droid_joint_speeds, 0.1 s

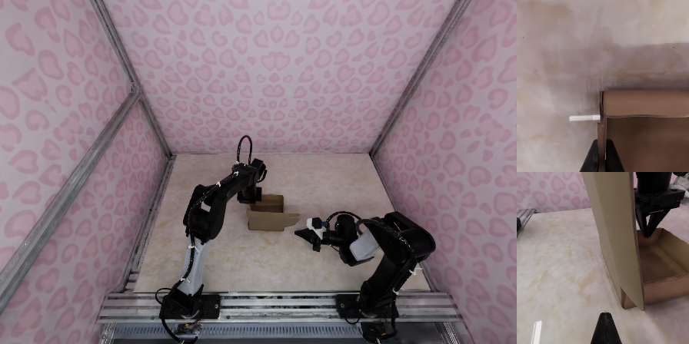R joints 15 103 13 66 -57 -19, 242 -88 75, 25 94 -22, 97 -26 -2, 0. L joints -27 127 101 -58 -1 -24, 402 105 46, 10 -2 -100, -5 -100 1, 6. Camera -113 73 892, 63 0 -77, 0 -100 0

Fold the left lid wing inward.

[-0.10, 0.05, 0.41, -0.34, -0.08, -0.04, 1.00, 0.01, 0.03, 0.06, -0.07, 0.03, 0.03, 0.96]
